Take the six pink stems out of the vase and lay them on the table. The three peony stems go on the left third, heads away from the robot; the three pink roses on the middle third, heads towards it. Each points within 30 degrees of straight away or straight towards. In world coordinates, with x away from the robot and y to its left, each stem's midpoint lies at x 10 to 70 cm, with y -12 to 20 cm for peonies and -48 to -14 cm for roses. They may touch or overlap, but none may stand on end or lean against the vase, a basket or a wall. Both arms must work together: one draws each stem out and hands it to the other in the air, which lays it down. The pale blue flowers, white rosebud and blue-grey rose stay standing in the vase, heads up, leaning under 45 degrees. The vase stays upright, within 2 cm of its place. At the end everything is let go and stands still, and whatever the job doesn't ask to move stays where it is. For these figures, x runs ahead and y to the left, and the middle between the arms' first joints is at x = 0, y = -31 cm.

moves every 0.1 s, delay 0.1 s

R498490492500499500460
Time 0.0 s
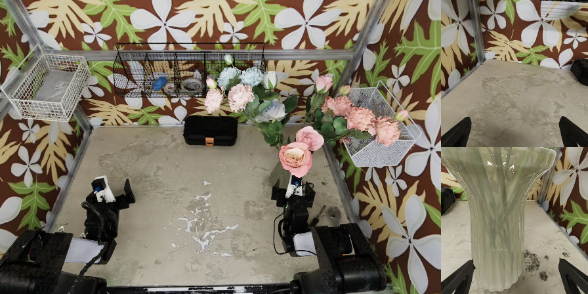C553 R563698363523525594597489479095 L403692361479511597598496521094

R496480484501498499460
R497460479505490496460
R498451479506482492469
R501453488502474488477
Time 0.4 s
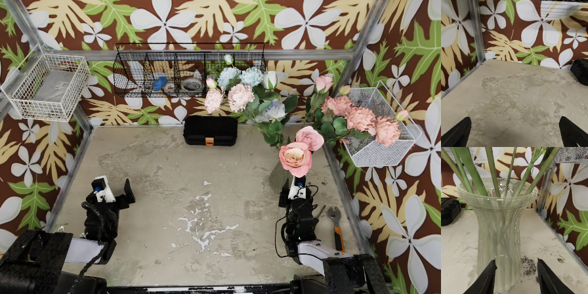C553 R565684358519513597598490482032 L403692361479511597598496521094

R499459497498468486493
R492451507494461484500
R486440510494456483500
R471456495504460486500
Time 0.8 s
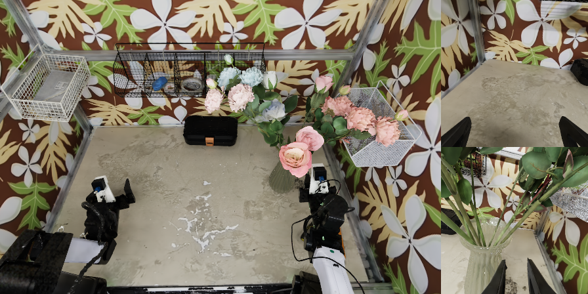C553 R573664359499510600597476504025 L403692361479511597598496521094

R458478479515466490500
R453507470519475496500
R458504471525483498500
R467486478529490498500
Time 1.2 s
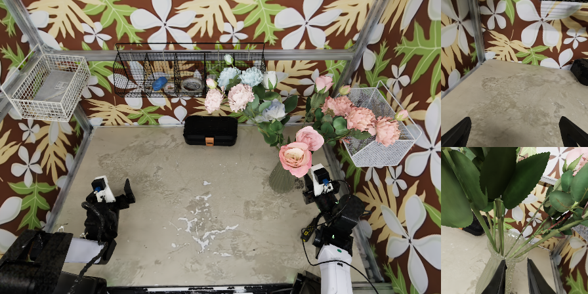C553 R564666353474500597593471525025 L403692361479511597598496521094

R471476484530493498500
R479469492526497498500
R486469499521500498500
R495471499516502499500
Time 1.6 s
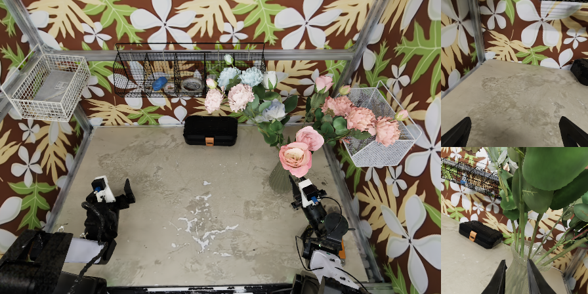C553 R555666351466482592590466527025 L403692361479511597598496521094

R500476498512503499500
R504484499507503500500
R503489500504503501500
R503492501503502501500
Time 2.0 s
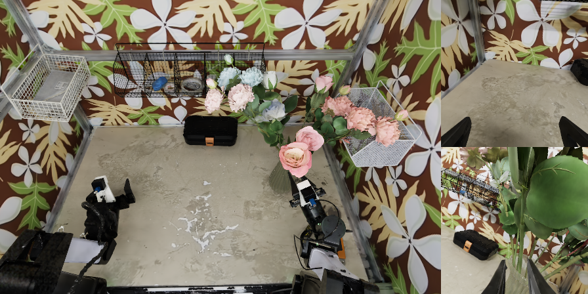C553 R555662351466475591590463523025 L403692361479511597598496521094

R503493501502502501500
R502494501
R501495501
R500496501
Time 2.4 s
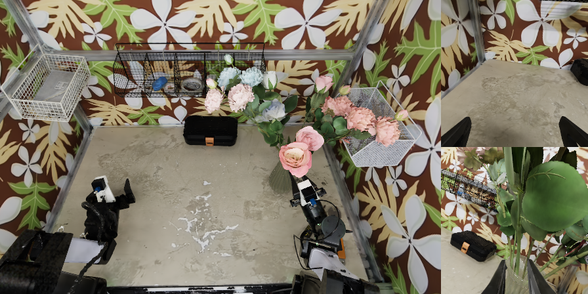C553 R555661351468474591591463521025 L403692361479511597598496521094

R500497500
hold
hold
hold
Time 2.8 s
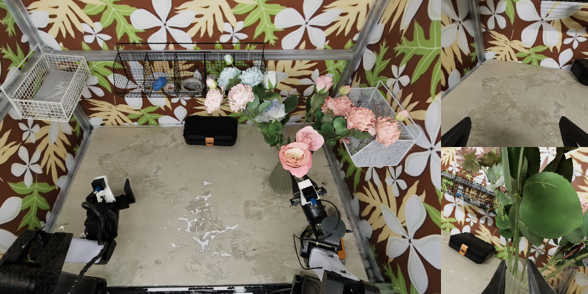C553 R555660351468473591591463521025 L403692361479511597598496521094

hold
hold
hold
hold
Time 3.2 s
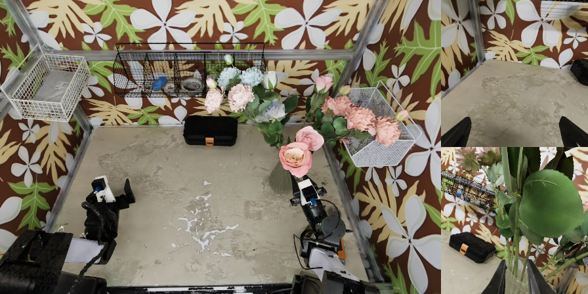C553 R555660351468473591591463521025 L403692361479511597598496521094

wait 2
R496497507
R493494513
R491493519
R493496523
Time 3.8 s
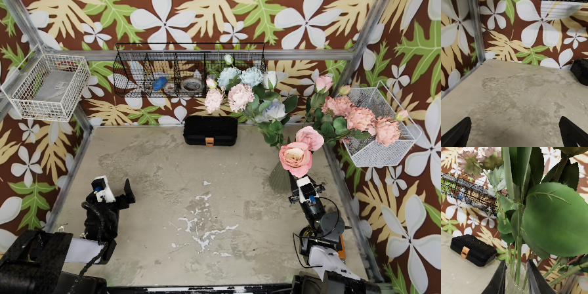C553 R552657353466472590590463523025 L403692361479511597598496521094

R496499521499503499500
R498500518499504499500
R500501513499504499500
R500501511499503499500
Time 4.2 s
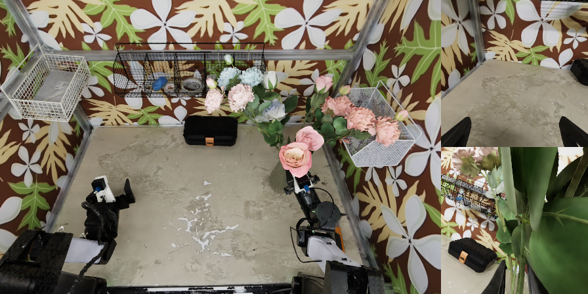C553 R550655359466472590590464523025 L403692361479511597598496521094

R501503508
R501505506
R501506504
R501505503
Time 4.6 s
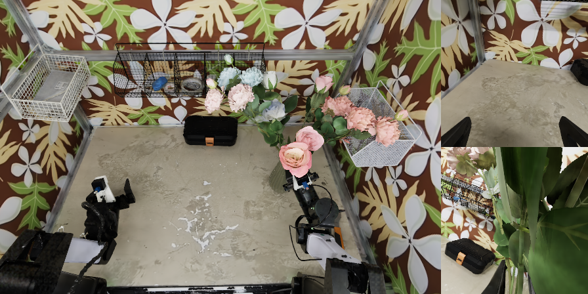C553 R550655360467472590591464522025 L403692361479511597598496521094

R501504503
R500504502
R500503502
R500502501
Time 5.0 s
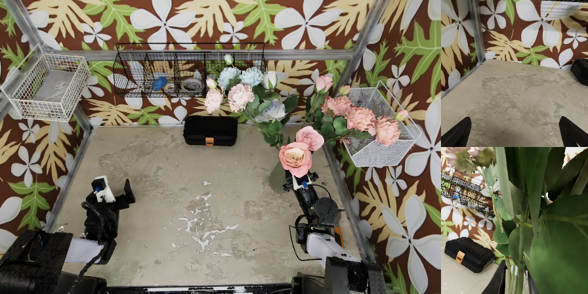C553 R550656361468473591591463521025 L403692361479511597598496521094

hold
hold
hold
hold
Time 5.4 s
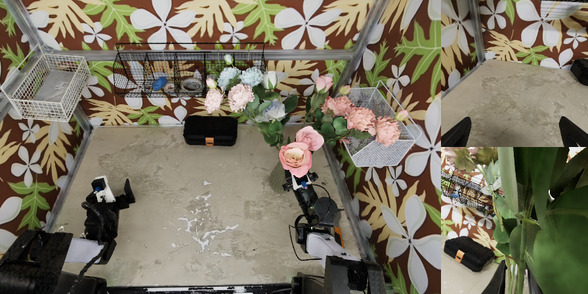C553 R550656361468473591590463521025 L403692361479511597598496521094

R501499500500500500476 L500500500500500500469
R503499500500500500476 L500500500500500500469
R503499501500500500491 L500500500500500500483
R502500500
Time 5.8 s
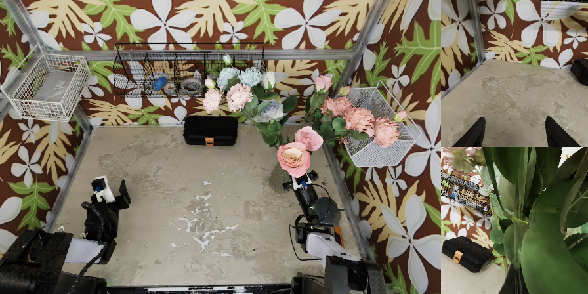C553 R551656361469473591591463520003 L403692361479511597598496521064

R498494498 L503497500498501500500
R495488496500498498500 L507494500497502500500
R490476492500498497499 L513486500494504500500
R487466488501499495499 L520481501491507500500
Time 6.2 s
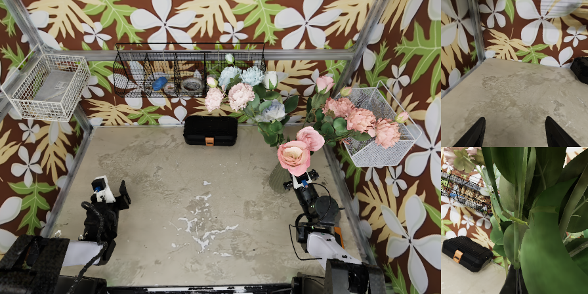C553 R551653361469474591590462520002 L404691360481513597598496520064

R482459486501499494499 L525479500487508501500
R482460488500501493499 L528484498481510501500
R480461488498501492499 L532490496475511502500
R480461487498502492499 L534491494471512503500
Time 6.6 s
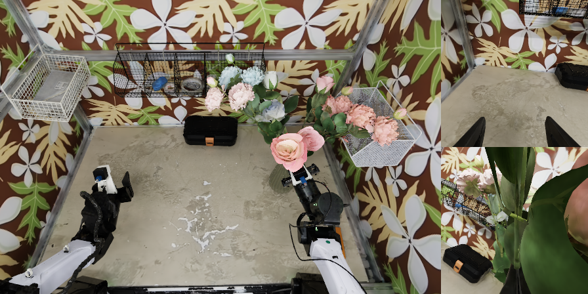C553 R544638356465472589587456520002 L413677362490518598599497511064

R477461482499502490499 L538490491470514503500
R475463479499502489499 L538488488469515503500
R473468475501502488499 L538487486469515503500
R472473472502503487499 L539486486468515503500
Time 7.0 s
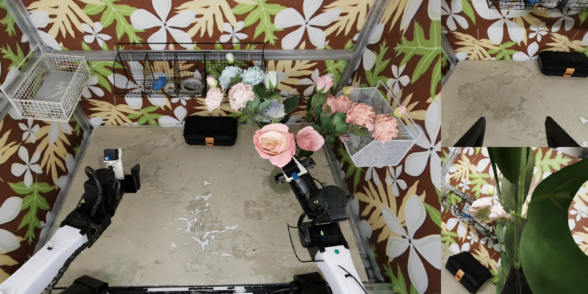C553 R533621348459471586582447521002 L426665363504538592600499496064

R472482469504503485499 L539487484468515504500
R473485467506503483499 L538486482469515504500
R478488467508503483499 L532489481472513503500
R481489467509503483499 L526492481475512503500
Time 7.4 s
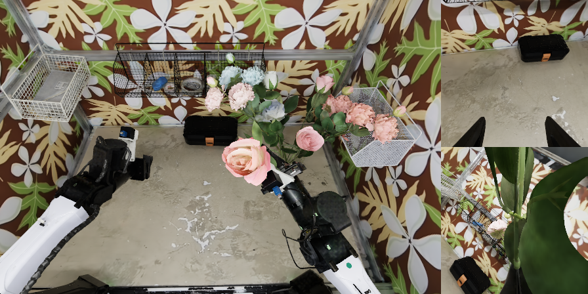C553 R521614335450471582572434521002 L439655364516559579598498481064

R488491474509504486499 L518498481479509502500
R492491478509505488499 L514500483483507502500
R500495490506506492499 L508503485488505502500
R505496496504506496499 L504503488492503501500
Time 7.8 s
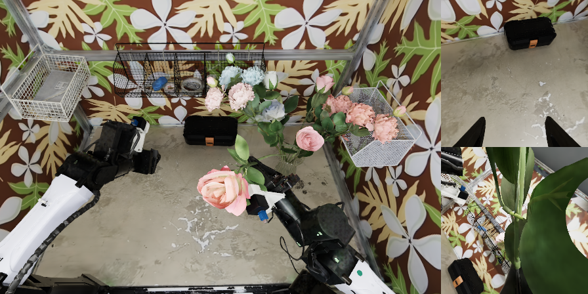C553 R515613326444471578562424516002 L445653361521571568596496474064

R509494499503505499499 L501503491495501500500
R508492498503503501499 L501500494497501500500
R507492497502501502499 L502498496
R506492497502500502499 L502497497
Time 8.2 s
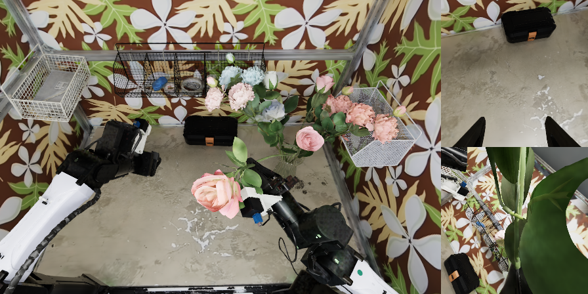C553 R516613327447472580561422513002 L445654360521573565596496473064

R505492496 L502497498
R503495498 L502498499
R500498498
hold
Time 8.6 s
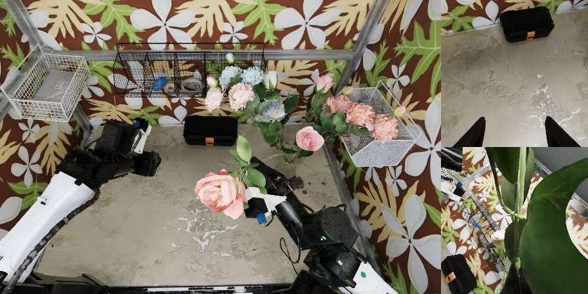C553 R517611326448470580562423511002 L445654359522574564596496473064

hold
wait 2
R487511497500498496499 L504497499498502500500
R476522493499497491499 L508495498496503501500
R460539491499495484499 L514493495493506501500
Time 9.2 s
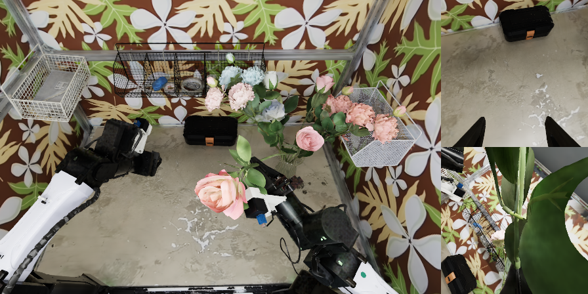C553 R515612324445470578561422513002 L446652359522574563596495472064

R450555493499496477499 L517494491490508502500
R446566498500497472499 L520497486487510503500
R446568499501497470499 L521500483485511503500
R451567501504497468499 L524506479484513504500
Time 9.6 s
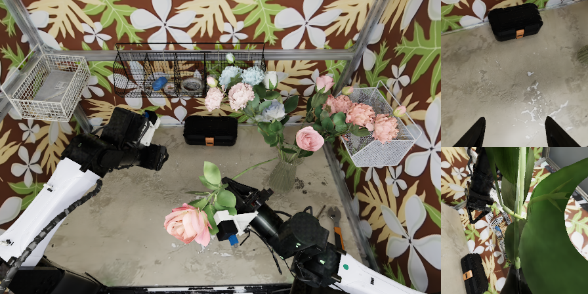C553 R498629321431488572537409520002 L454648359528579555593492465064

R453564501506495468499 L525509476482513505500
R457564507509494464499 L527514474482514505500
R458567512511492461499 L528517473482514505500
R464563517513491458499 L525522473483513505500
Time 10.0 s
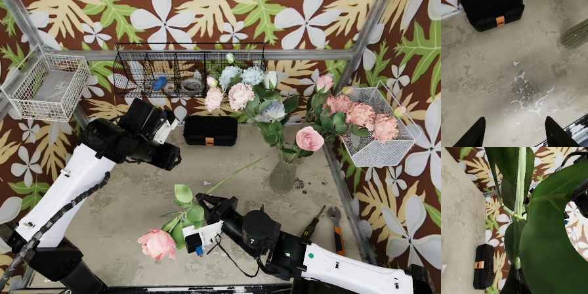C553 R483650323427511568500401517002 L465649354532586539588488454064

R468558521514489457499 L524523474484512505500
R475545524515489460499 L520522478486510504500
R480538524515489462499 L517520481489508504500
R486531518513490469499 L513521486491506503500
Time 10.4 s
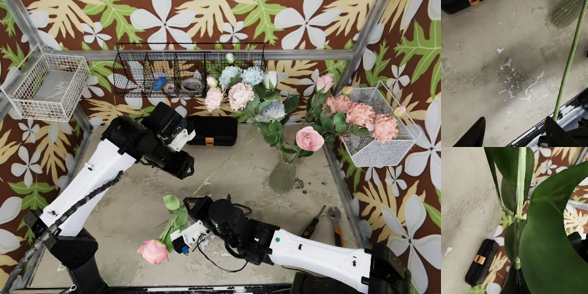C553 R473665331431533564460408503002 L473655349533591524583484447064

R490527514510491474499 L511522489493505502500
R496519507507493482499 L510529495495503502500
R498512503504495489499 L511537500497502502500
R499507499503497493499 L512535504
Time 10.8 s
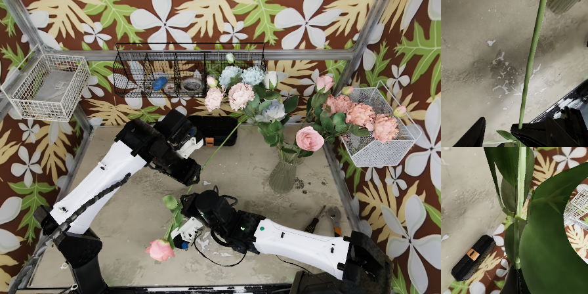C553 R471671334434540563443418493002 L476663346531594517582483445064

R498506499501498496499 L512529507
R498505499501498496499 L509514507503500497500
R498505500501499497499 L505504506503500497500
R498502500 L502499502
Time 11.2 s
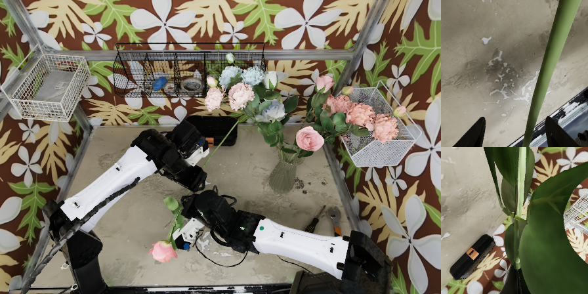C553 R471671334434542563441420492002 L479671348531594516582483445064

R498502500
hold
L498500498
L498499498
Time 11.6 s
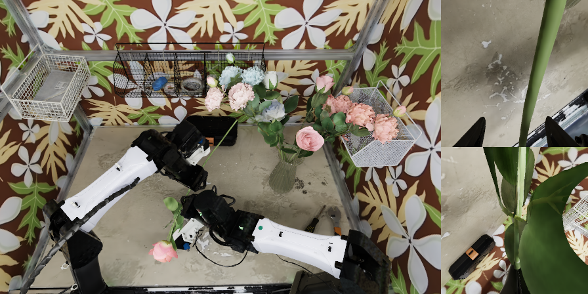C553 R471672334435542563440420491002 L480671348532593517581483445064

L498497498
L499496499
L499496499
hold
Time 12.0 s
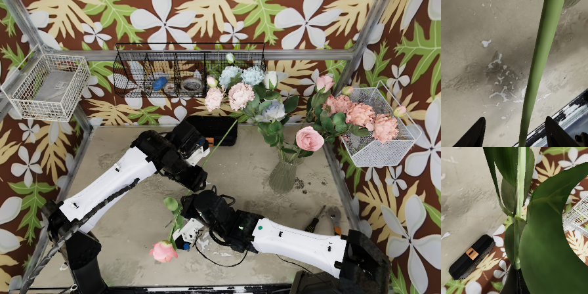C553 R471672334435542563440421491002 L479671348532593518581482444064

hold
hold
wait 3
L502501499500500500460
L504501497500501501460
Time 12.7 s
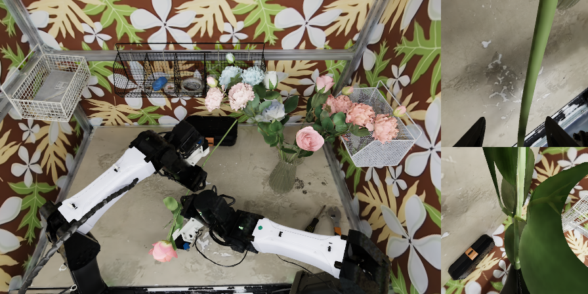C553 R471672335434542563440420491002 L480670348532593518581482444046

L504500497500501501460
L503500498500501501474
L501500500500500501486
hold
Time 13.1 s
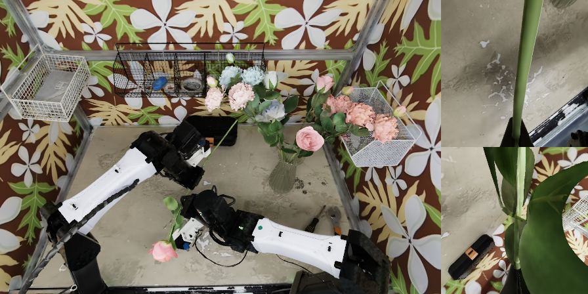C553 R471672335434542563440420491002 L480670347532593518581483443002

hold
hold
R500500500499500500529
R501500500499500500529
R501501499499500500520
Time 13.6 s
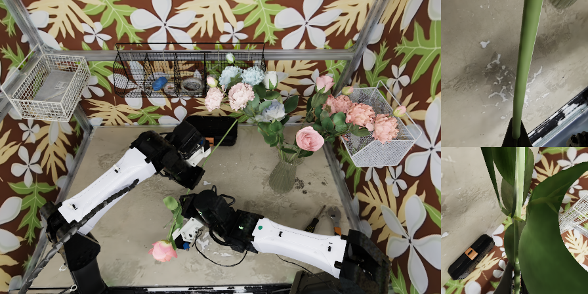C553 R471671335434541563441420491029 L481669347533593518580483443001

R501503499 L500504500
R501503499 L499504501
R501503499 L499504501
R507500495 L500504501
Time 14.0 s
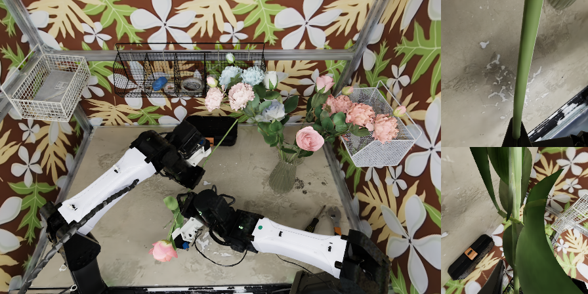C553 R471671335434541563441420491030 L481670347532593518580483443001

R512497490 L500502501
R526494483498501503500 L501504502499498500499
R539491477496502507500 L502505504499497500499
R555499477490505518500 L505512508497494500499
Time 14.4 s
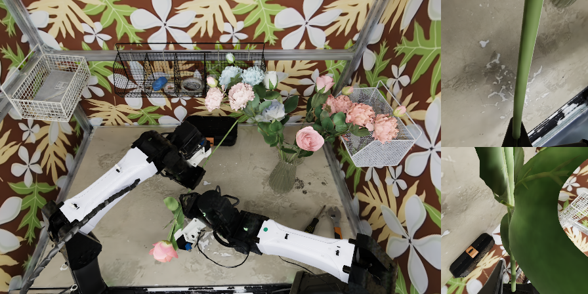C553 R476668332433539563444418492030 L481671347532593517581482444001

R565507483485508528500 L509517513495492499499
R567517493480510535500 L513522518493489499499
R560515500479510541500 L516524521493487498499
R555505506479509545500 L519527521491485497499
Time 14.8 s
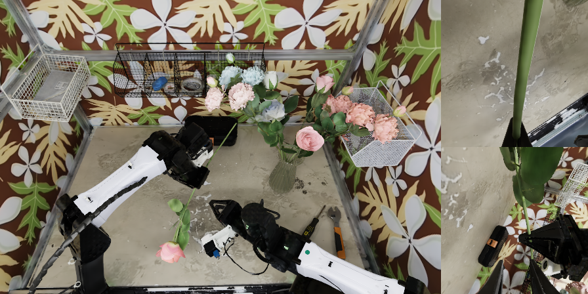C553 R501673330434530568471405513030 L484678350528595513586481453001

R554497509480507546500 L519529521490483497499
R554486513481504546500 L519531518490481498499
R552481514482501545500 L518534514490481500499
R552481512483499545500 L516535506489481502499
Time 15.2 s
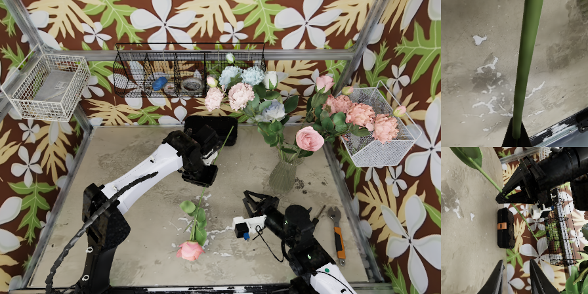C553 R525672340441513579520407531030 L489690356525597507593478470001

R552485510482497545500 L517535501489481503499
R552488508483496546500 L515536497490482504499
R552487507484497546500 L515536492490484505499
R548486506487497543500 L513537492492487505499
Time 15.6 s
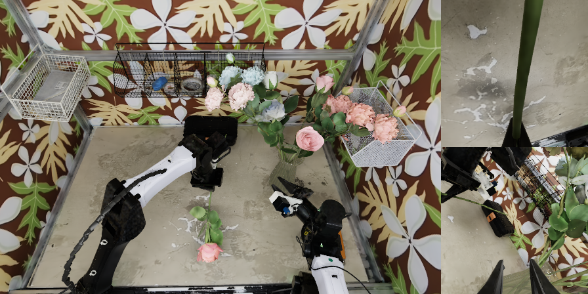C553 R549671349447504585563435542030 L493702356519598500598481489001

R544482506489498540500 L511539494493488504499
R530481507493498531500 L507539496495490503499
R520478508496498523500 L504540498496492503499
R508479508499498514500 L502537498497495502499
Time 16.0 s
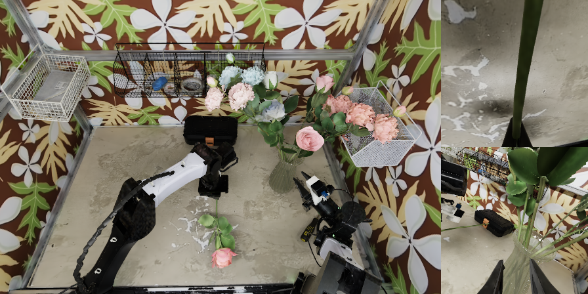C553 R563669353450496587583469546030 L496713355516599497599484499001

R504486507499499509500 L501533498498497502499
R500493506499500505500 L501526498
R499497506499501503500 L501520498
R501499505 L500514498
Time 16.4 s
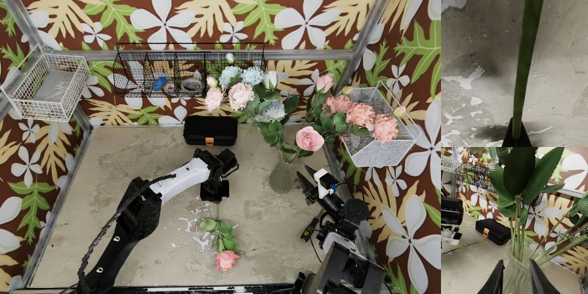C553 R563666355449493586584474548030 L497721355515599496599485502001

R501501504 L499511497
R502502503499502502500 L498509497
R502502503499502502500 L497509496
R502502502 L497509496
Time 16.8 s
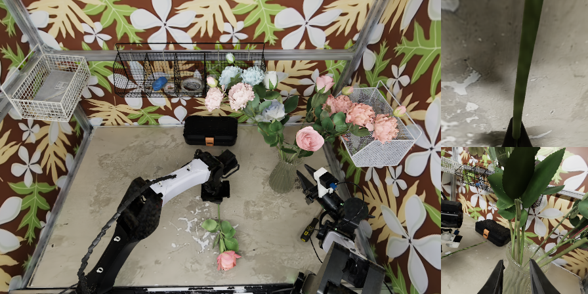C553 R563665355449493586584474548030 L497721355516599497599484502001

R502501502 L496509496497500502499
R501501502 L497507496
L497505497
L498502498
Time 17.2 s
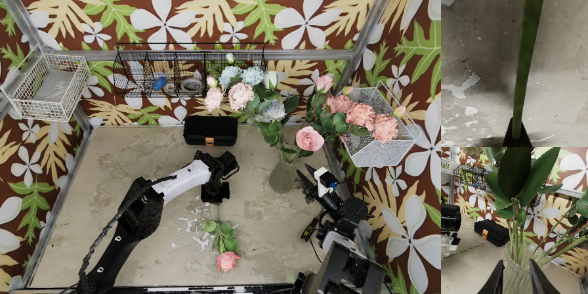C553 R563665356450493587585475547030 L497724355515599496599485502001

L498500498
L498500498
L498500498
L498500499
